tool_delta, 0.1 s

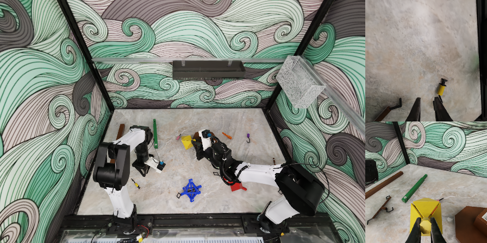R 63 700 471, -62 20 76, 78 15 60, 13. L -188 816 354, 1 92 -40, -33 -37 -87, 20. Camera 876, 0 76 65, 100 -1 0

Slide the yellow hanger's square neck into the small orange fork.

R525507490504517530487 L481528503488482515501
